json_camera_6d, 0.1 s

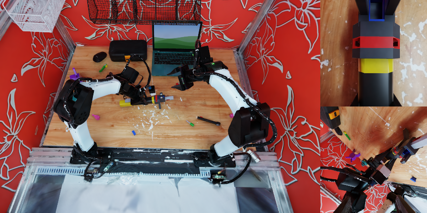R 56 -124 808, -75 10 65, 33 91 24, 58. L -82 -31 952, 55 35 76, 5 89 -45, 33. Camera 869, 1 -46 -89
{"right": {"position": [0.056, -0.124, 0.808], "rotation": [0.570, -0.396, 0.720, 0.332, 0.912, 0.240], "gripper": 0.058}, "left": {"position": [-0.082, -0.031, 0.952], "rotation": [0.833, -0.288, -0.473, 0.050, 0.890, -0.452], "gripper": 0.033}}

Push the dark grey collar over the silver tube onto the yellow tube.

{"right": {"position": [0.056, -0.124, 0.808], "rotation": [0.570, -0.395, 0.720, 0.332, 0.913, 0.237], "gripper": 0.058}, "left": {"position": [-0.082, -0.031, 0.952], "rotation": [0.832, -0.287, -0.474, 0.050, 0.891, -0.451], "gripper": 0.021}}
